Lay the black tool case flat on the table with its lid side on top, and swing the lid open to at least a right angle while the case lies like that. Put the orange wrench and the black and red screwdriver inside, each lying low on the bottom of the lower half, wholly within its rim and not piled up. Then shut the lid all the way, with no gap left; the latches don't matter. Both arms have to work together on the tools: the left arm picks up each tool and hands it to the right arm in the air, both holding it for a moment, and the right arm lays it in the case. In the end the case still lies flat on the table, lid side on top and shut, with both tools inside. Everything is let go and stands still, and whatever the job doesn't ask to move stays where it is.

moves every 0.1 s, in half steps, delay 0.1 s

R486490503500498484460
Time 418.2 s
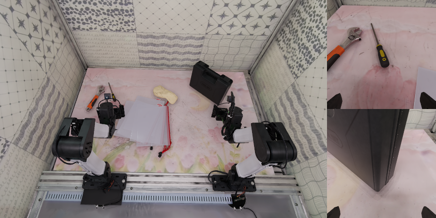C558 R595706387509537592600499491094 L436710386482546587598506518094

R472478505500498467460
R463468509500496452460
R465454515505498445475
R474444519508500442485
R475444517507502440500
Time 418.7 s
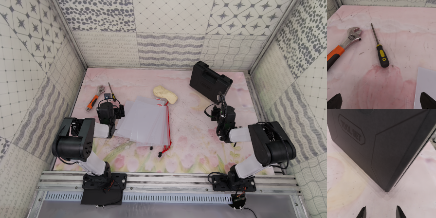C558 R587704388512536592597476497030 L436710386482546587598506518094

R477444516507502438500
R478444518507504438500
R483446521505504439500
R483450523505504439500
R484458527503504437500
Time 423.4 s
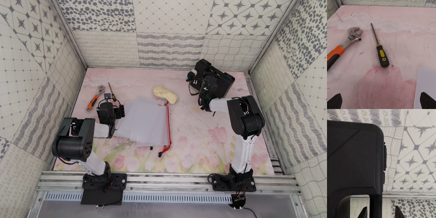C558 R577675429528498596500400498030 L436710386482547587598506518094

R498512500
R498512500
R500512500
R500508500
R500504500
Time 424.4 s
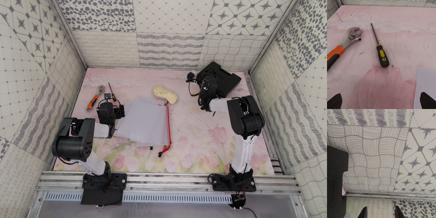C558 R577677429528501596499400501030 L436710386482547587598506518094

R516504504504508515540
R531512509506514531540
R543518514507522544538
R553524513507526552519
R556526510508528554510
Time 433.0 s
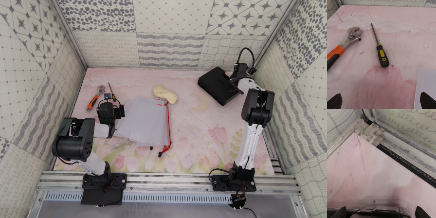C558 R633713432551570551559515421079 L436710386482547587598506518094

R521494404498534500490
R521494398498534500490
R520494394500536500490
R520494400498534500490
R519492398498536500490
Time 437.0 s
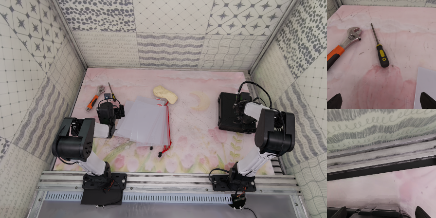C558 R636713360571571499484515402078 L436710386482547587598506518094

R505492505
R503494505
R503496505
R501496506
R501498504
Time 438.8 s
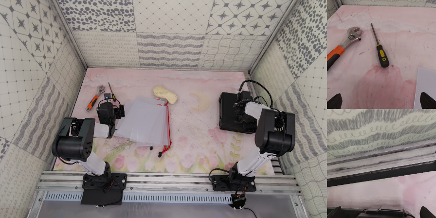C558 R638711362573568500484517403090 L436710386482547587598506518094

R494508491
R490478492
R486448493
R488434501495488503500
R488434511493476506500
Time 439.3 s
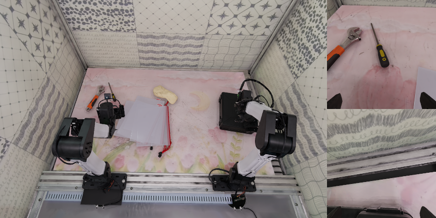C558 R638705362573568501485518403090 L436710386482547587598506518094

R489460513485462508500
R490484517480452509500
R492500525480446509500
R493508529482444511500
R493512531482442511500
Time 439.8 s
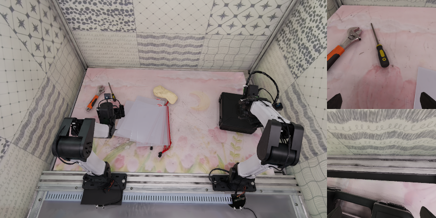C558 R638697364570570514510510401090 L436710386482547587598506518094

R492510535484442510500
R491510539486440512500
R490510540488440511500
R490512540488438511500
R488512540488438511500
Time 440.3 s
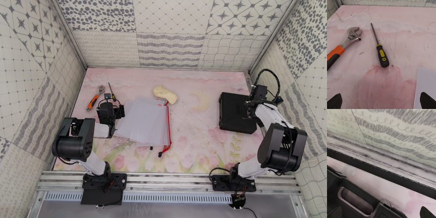C558 R639697369560575527540501408090 L436710386482547587598506518094

R488514542488438511500
R487512545490436511500
R486510549492436510500
R487508553495436512500
R488510557495436512500
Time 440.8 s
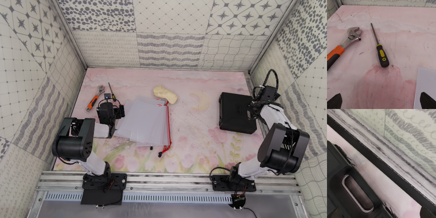C558 R640699372546581537568495426090 L436710386482547587598506518094

R488512557493438512500
R487514553493436512500
R484516550491436513500
R484518541491440513500
R481520538491446513500
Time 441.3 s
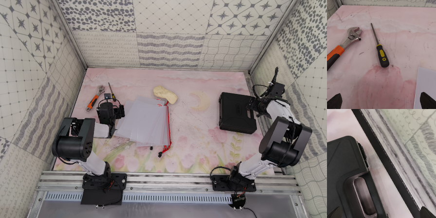C558 R641700379530585544588494452090 L436710386482547587598506518094

R479520532493452512500
R480518528493454512500
R482518527493456514500
R485518529493458514500
R483516523497468513500
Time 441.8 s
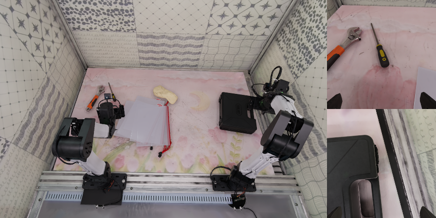C558 R642701383517588544597494475090 L436710386482547587598506518094

R481516515499478513500
R480514509499486513500
R482512511501490512500
R486512512501492510500
R487512514502494510500
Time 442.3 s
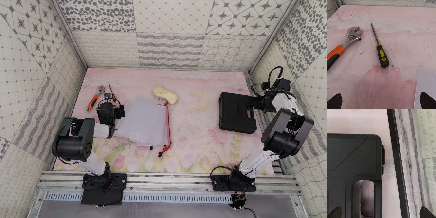C558 R641701384512589544598495483090 L436710386482547587598506518094

R490510511502496510500
R492506508501498506500
R495500505
R499498504
hold
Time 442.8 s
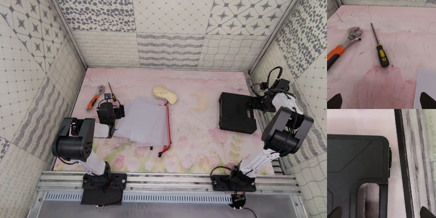C558 R639703385508589544599499485090 L436710386482547587598506518094

hold
hold
hold
hold
R502506500500502500460
R504512499500502500460
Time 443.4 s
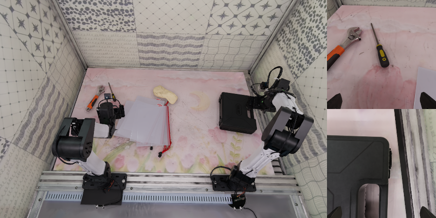C558 R639703385508589545599499485071 L436710386482547587598506518094

R506516499500502500460
R505522497500502500475
R505532495500502500485
R502544491
R502550491
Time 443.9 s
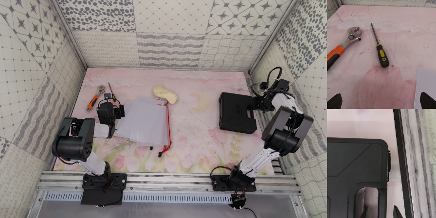C558 R640705386508589545599499485026 L436710386482547587598506518094

R502546491
R503536495
R503524495
R503522495
R500526494
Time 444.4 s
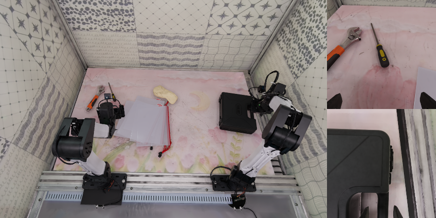C558 R640710386508589545599499485026 L436710386482547587598506518094

R499532490
R499534490
R499530490
R500520492
R500514492
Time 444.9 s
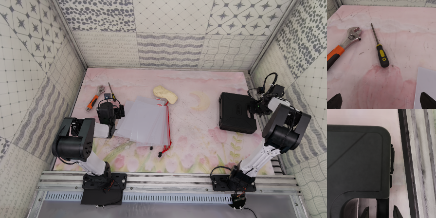C558 R640713386508589545599499485026 L436710386482547587598506518094

R499514490
R499514488
R499514488
R499512490
R501504496
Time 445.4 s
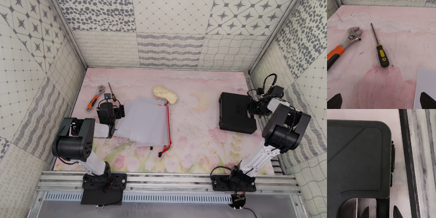C558 R640715385508589545599499484026 L436710386482547587598506518094

hold
hold
hold
R500502498500500500474 L474488505487510499460
R500500498500500500474 L449476509475518498460
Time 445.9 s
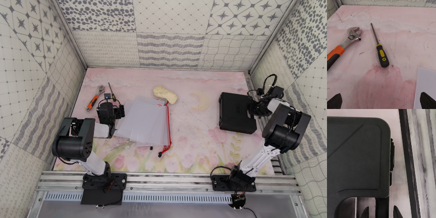C558 R640715385508589545599499484017 L436711386483548586598506516075

R498500499500500500484 L453472510477518500475
R498500499500500500484 L457468511473526499495
R498500499500500500484 L463490501460534498500
L474502496462530497500
R496478499496500485490 L462504495462530497500
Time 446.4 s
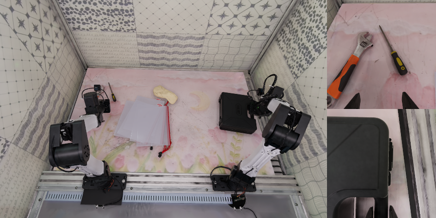C558 R640715385508589545599499484017 L420701391488558581599507509051

R492456500494500469490 L463524491453536495500
R496456499494502470490 L475530490459530494500
R494444500494500462490 L460528490462530495500
R495440497493502456490 L462536487459534494500
R495444497494502460490 L467534492463530493500
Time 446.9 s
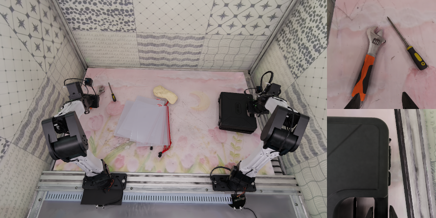C558 R639709385521588543598485484017 L410703393501574567599506492051

R493442498493502456490 L454536491463528493500
R491440498491502455490 L458538488463532493500
R493446498492502459490 L463536491467528492500
R487440499490502453490 L483530484475522492500
R485434498489502447490 L510520475482516492500
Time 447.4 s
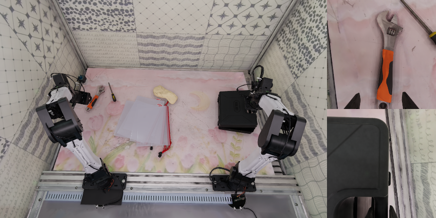C558 R636700386538582542592464485017 L397707396508585553598504480051

R477424498487504439490 L520512480490512492500
R471422499486504436490 L514506490494508493500
R466426496486506436490 L512504497497506495500
R466428494486506436490 L510504498497504495500
R461434493486508436490 L508504500497504495500
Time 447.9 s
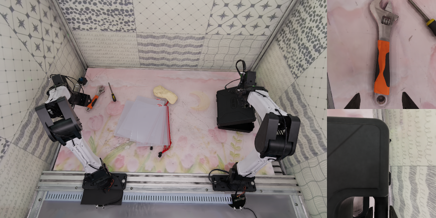C558 R627687389563567540575435489017 L399708393512587549597501475051

R459438494486508438490 L506504499
R455444495486508438490 L504504499
R452450498486508438490
R450458498487508439490
R454464497488508443490
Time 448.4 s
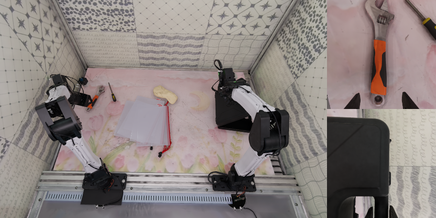C558 R615676390582543538549413493017 L400709393514587547597499474051

R464472495490508451490
R472480495490508459490
R478486493491508465490
R484490494492506469490
R488492493493504473490
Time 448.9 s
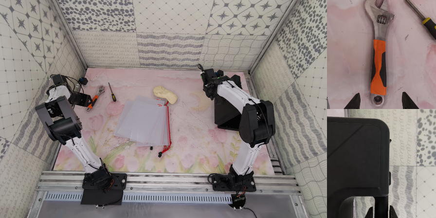C558 R606672392590527535530405495017 L400709393514587547597498474051

R490494492494504475490
R488494493494504475490
R488492495494504475490
R488494495494502477490
R494496493495502481490
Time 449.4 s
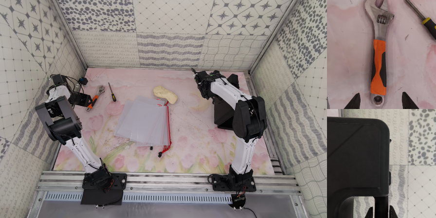C558 R603671392592519534522402496017 L400709393514587547597498474051

R500498492495502487490
R502498493495500489490
R503498495495500489490
R501500498495500489490
R501500498495500489490
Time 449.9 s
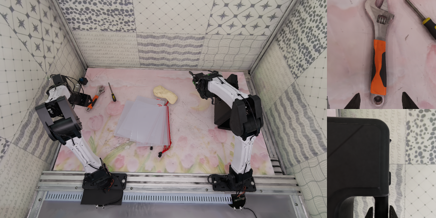C558 R602671392593517533520402496017 L400709393514587547597499474051

R501498498496500491490
R502500500496500493490
R502500500497500495490
hold
hold
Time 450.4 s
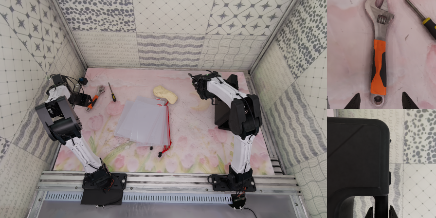C558 R602671391593515533517402496017 L400709393514587547597499474051

hold
hold
hold
R506496500497500497526 L500522515502502501500
R509492502497502497526 L501544529502504501500
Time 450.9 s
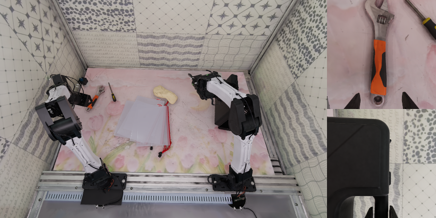C558 R602671391593515533517402496021 L400709393514587548597499474051

R508490500497502497521 L503560534500506500500
R504498501 L506562533
R502502501506500523500 L509548535
R502504501511498543500 L507538535505502503500
R504506501515498558500 L503520526505500503500
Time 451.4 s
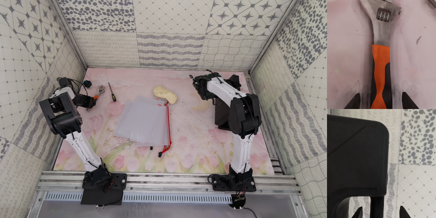C558 R605670391594513533513401500041 L401722399516587546596498471051

R501506504518496570500 L500510516
R496504509518494572500 L498500507
R492502510518492570500
R488500511518490570500
R484496510520490569500
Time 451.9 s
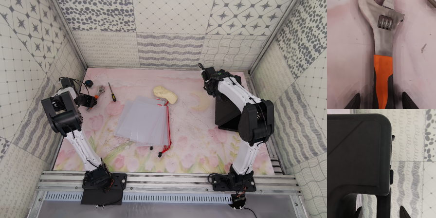C558 R608674390585543531547412493041 L401722401515586548596499471051

R482494511522490569500
R478492512522488569500
R474488513524488568500
R469488514524486568500
R447486518522486562500
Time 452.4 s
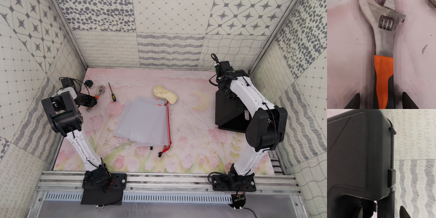C558 R610676389566567534574434486041 L401723401515587548596499472051

R423484522521486559500
R397482526518486547500
R374480530517486543500
R377484529515486535500
R383496526511488526500
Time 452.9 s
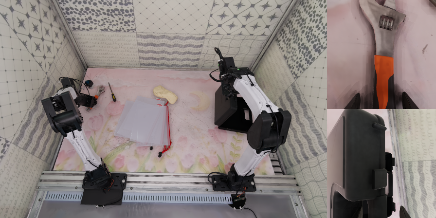C558 R599675391551576540586451484041 L401723401515587548596499472051

R392504523507494519500
R410504519506496515500
R412512518504496509500
R417516515505498503500
R418514517506498500500
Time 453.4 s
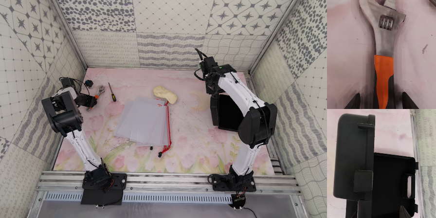C558 R581679395546578542588455486041 L401723401515587548596499472051

R423522515509498494500
R430524516510498491500
R432524517512500489500
R453508516513500493500
R455512518514498490500
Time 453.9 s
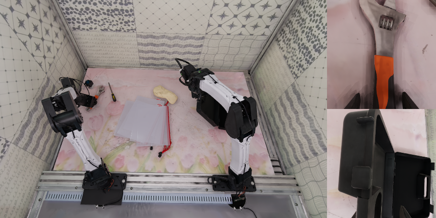C558 R566691396551576541585449489041 L401723401515587548596499472051

R455512518516498490500
R448524522518496489500
R444538525518494489500
R449542526518494491500
R461520524519496495500
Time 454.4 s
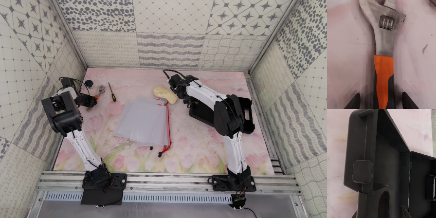C558 R559704397558570542580440490041 L401723401515587548596499472051

R467524523519496495500
R469526522517496496500
R472518520516496498500
R466510511514496498500
R457496503514496498500
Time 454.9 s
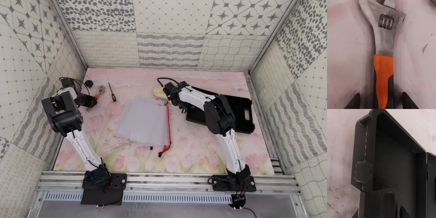C558 R556714397561566544576436489041 L401723401515587547596499472051

R459484502515496500500
R459470500513496501500
R465456501513498503500
R468446502514498505500
R469450502512498505500
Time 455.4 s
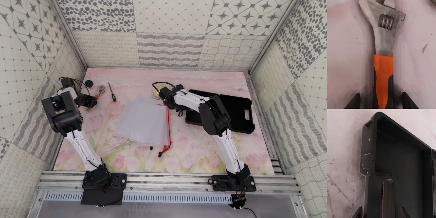C558 R551715395562564545575435488042 L401723401515587547596499472051

R471452501509496504500
R471452501509496504500
R471454501509496504500
R473454499509496504500
R476460502507496504500
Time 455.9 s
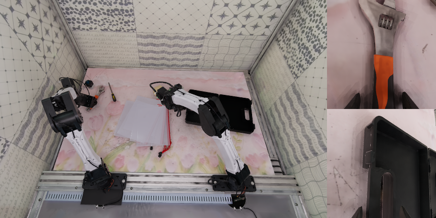C558 R548712393562564546575435488042 L401723401515587547596499472051

R479464505507496504500
R482466509509496504500
R482468509510496506500
R482470509510496506500
R482470509510496506500
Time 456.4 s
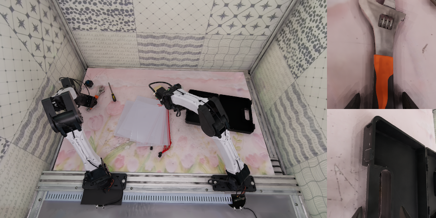C558 R548711393563563546575435488042 L401723401515587547596499472051

R482470511508496506500
R486472510508498506500
R490476509507498504500
R497482505
R499486502
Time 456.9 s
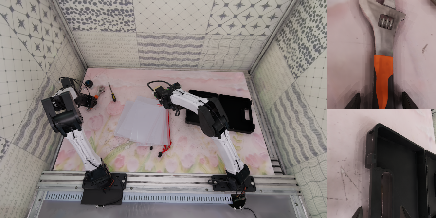C558 R546710394561563548576436487042 L401723401515587547596499472051

R499488502
R500492500
hold
hold
R501504498
